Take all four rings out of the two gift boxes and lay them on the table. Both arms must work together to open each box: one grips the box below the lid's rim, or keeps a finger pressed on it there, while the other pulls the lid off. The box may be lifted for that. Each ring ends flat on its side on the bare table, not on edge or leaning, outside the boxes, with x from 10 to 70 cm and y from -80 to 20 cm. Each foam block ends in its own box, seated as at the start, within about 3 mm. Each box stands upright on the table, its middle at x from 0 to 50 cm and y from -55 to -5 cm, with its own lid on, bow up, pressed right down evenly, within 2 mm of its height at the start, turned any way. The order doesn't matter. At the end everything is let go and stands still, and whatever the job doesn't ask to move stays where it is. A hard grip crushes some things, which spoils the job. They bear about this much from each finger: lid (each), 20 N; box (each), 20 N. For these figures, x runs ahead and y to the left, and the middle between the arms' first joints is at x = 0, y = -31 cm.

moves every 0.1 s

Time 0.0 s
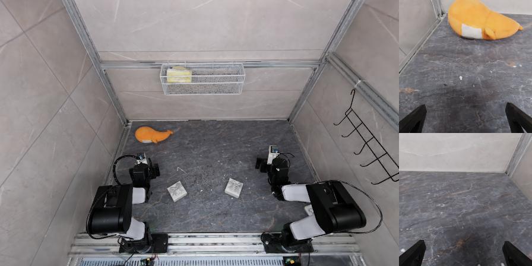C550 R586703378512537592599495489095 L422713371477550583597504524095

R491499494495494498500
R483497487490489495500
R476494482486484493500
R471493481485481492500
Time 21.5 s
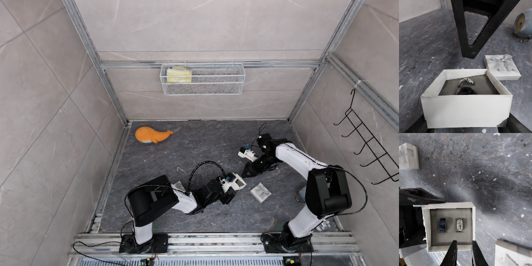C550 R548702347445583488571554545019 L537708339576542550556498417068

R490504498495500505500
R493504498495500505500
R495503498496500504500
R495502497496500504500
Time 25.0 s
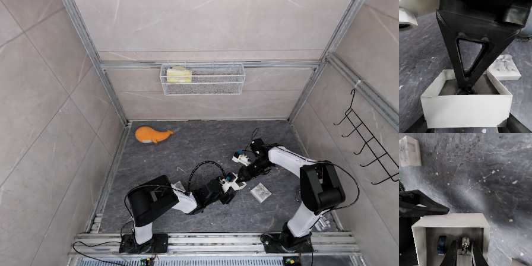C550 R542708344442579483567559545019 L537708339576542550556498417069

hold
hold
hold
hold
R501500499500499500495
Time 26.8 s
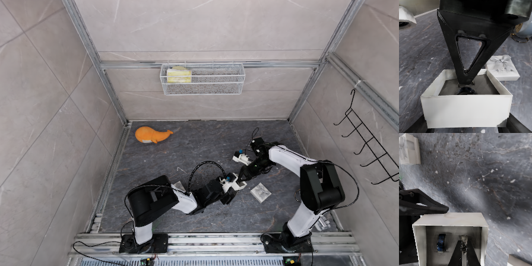C550 R544706346443580482567558546008 L537708339576542550556498417069

R526470537499501502500 L499502501
R525486540498500503500 L499502501
R520502534495499503500 L499502500
R510514529494498506500 L499502500
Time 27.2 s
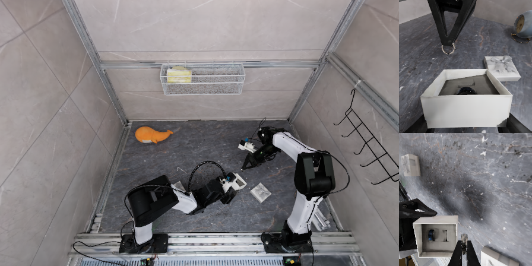C550 R552704360442579482567560544008 L537708339576542550556499417069

R502518528495499508500 L499502499
R496520527496499511500 L499502499
R489523521495500512500 L499502499
R483525516496501514500 L499502499
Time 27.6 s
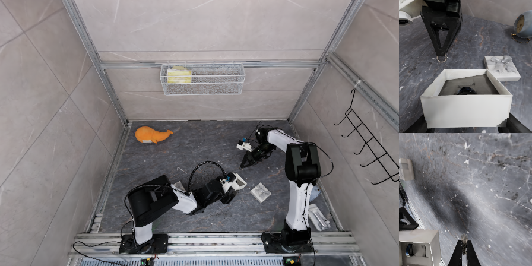C550 R551714366438574474563567540008 L537708339576542550556499417069

R479526513496502514500 L499502500
R483515513499502512500 L499502500
R485510510501502509500 L499502499
R486504508504502507500 L500502499
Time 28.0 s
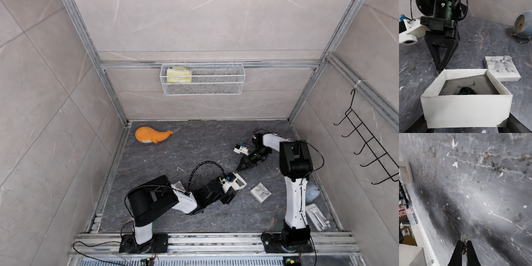C550 R548723367433568472558573536008 L537708339576542550556499417069

R489503508504502506500 L500502499
R492504505502502505500 L499502500
R495501505501503504500 L499502499
R496500504500503504500 L499502499
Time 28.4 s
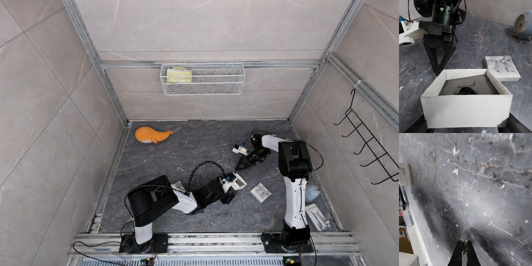C550 R547724368432568474557572540008 L537708339576542550556499417069

R496499502499503504514 L500502499
R496498503498502504513
R496498503498502504508
R496497502498502504500
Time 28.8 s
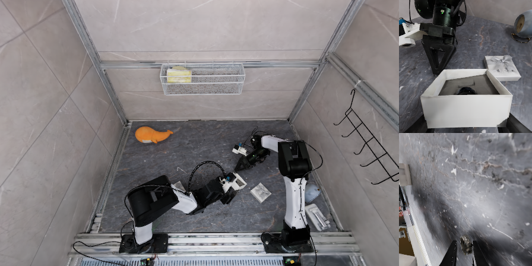C550 R546725368431568474557573539020 L537708339576542550556499417069

R497496503499502503500
R498495504
R507493509
R516491514
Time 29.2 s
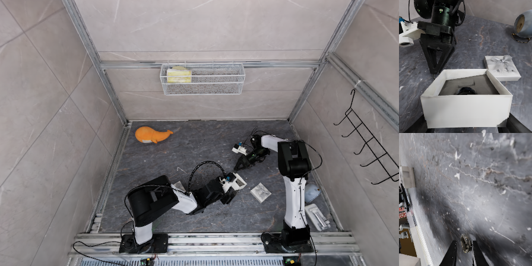C550 R546724370429566474555574538020 L537708339576542550556499417069

R523476511503500495500
R528463504506499489500
R524450487507498486500
R519436477509497484500
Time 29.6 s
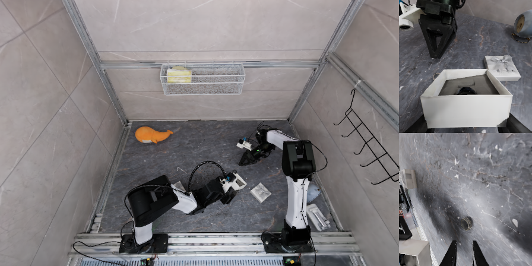C550 R552715372432571478560570540020 L537708339576542550556499417069

R508436463509497486500
R500448450505497487500
R491470445500498489500
R488484452499499491500
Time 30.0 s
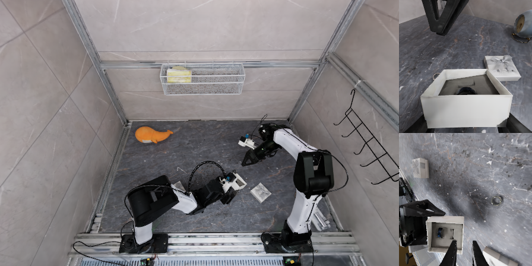C550 R549697359439577481563562546020 L537708339576542550556499417069

R490492461499500493500
R495495475501501494500
R496500483503501495500
R496504488504501496500
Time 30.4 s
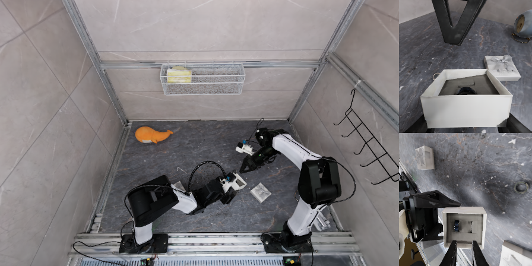C550 R546696349441577478565562544020 L537708339576542550556499417069

R495506488504501496500
R495505491505501496500
R496503494506501497500
R498502496506500497500
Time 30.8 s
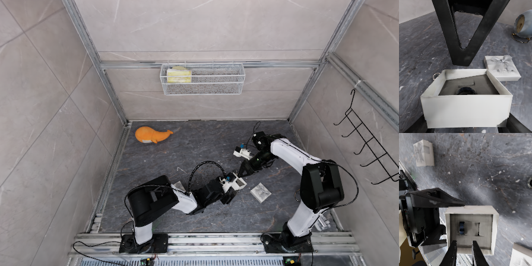C550 R543698345441578478566562543020 L537708339576542550556499417069

R499502497506500497500
R499503497506500497500
R499503495506500497500
R500501497506500497500
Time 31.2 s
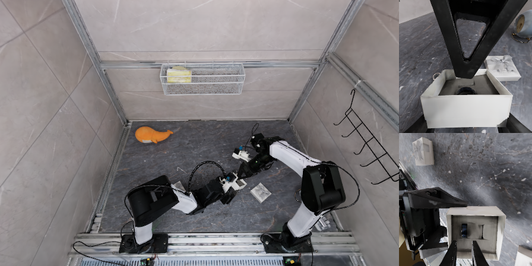C550 R541699343441578478566562543020 L537708339576542550556499417069

R501500500506500497500
R503499502506500497500
R504500502505500497500
R504500501505500497500
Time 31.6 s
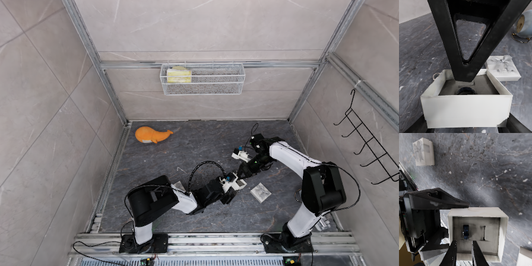C550 R541699343441578479566561543020 L537708339576542550556499417069

R504500501505500497500
R503499501504500497500
R502499501503499498500
hold
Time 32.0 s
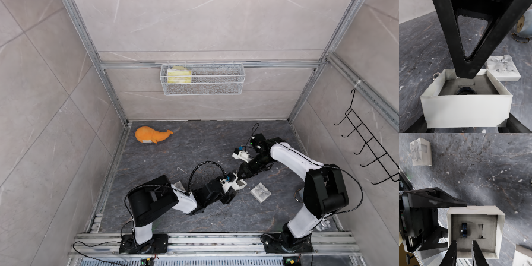C550 R542699343443580481567558546020 L537708339576542550556499417069

hold
hold
hold
hold
R496504498
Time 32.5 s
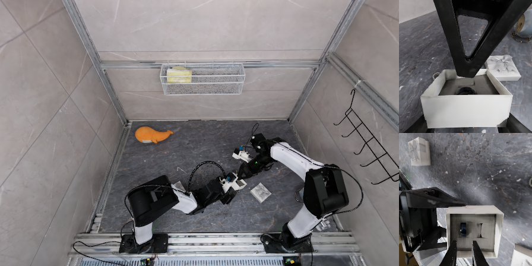C550 R542699344444581482568558546020 L537708339576542550556499417069

R494507497501500501500
R492509496
R494507498
R494504500
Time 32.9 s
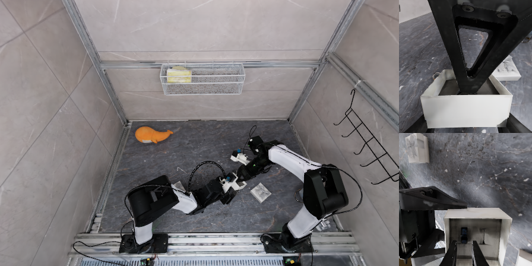C550 R540702342444581481567557547020 L537708339576542550556499417069

R495504500
R495506498
R496504499
R497504500
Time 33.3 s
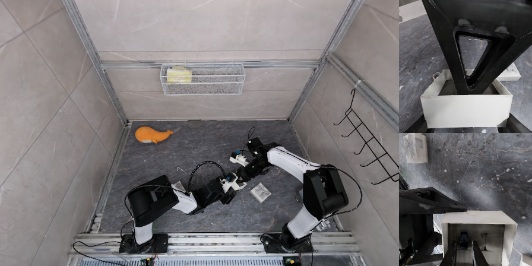C550 R539704341444581481567557547020 L537708339576542550556499417069

R497503501
R498503500
R498501500
hold
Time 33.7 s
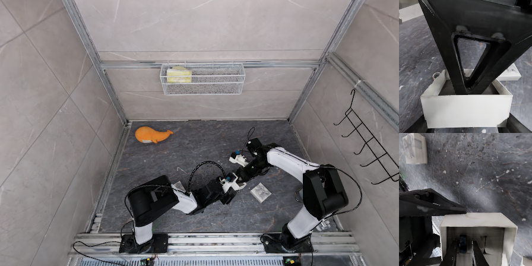C550 R539705341444581482567557547020 L537708339576542550556499417069

hold
hold
R499500500499501500495
R500500500499501500495
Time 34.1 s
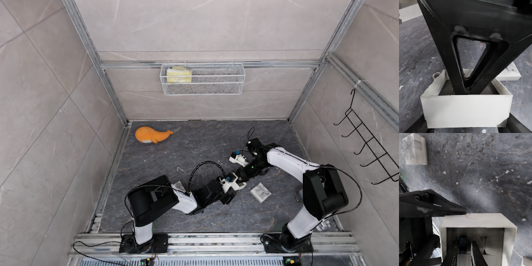C550 R538705342444581482568557546017 L537708339576542550556499417069

R500500499499500501494
R500500500500500501495
R500500500500500501495
R500500500500500501495
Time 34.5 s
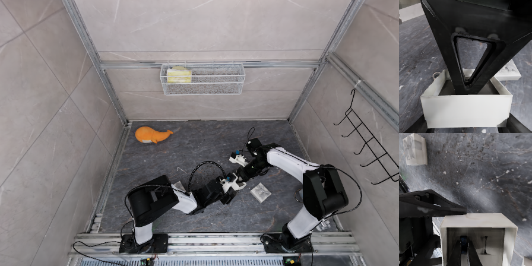C550 R538705341443580482567558546009 L537708339576542550556499417069

R500500500500500500495
R500500500500500500495
R500500500500500500495
R500500500500500500495
R500500500500500500507
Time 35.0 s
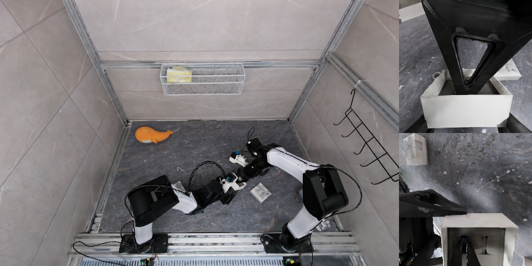C550 R538705341443580482567558546007 L537708339576542550556499417069

R503495502
R506491504
R514481511
R521472519
